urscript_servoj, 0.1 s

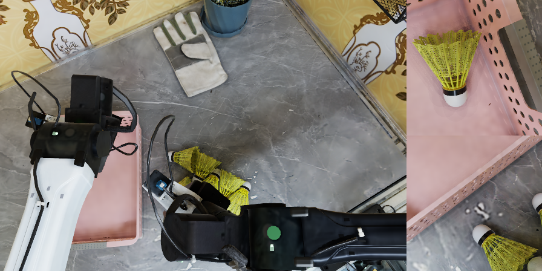R joints 60 87 67 -36 19 27, 239 4 166, 57 29 -77, 46 -89 0, 48. L joints -31 122 110 -59 -18 -72, 445 93 134, 43 10 -90, 64 -73 22, 69. Camera 159 -3 745, 28 -16 -95, -49 -87 0
servoj([1.0515, 1.5169, 1.1666, -0.6227, 0.3375, 0.4771]) # right
rq_move(121) # right
servoj([-0.5441, 2.1300, 1.9212, -1.0251, -0.3111, -1.2605]) # left
rq_move(65) # left

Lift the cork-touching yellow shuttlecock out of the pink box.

servoj([1.0660, 1.4644, 1.1219, -0.4944, 0.3786, 0.3788]) # right
rq_move(123) # right
servoj([-0.5506, 2.1712, 1.9662, -1.1250, -0.3689, -1.3855]) # left
rq_move(62) # left
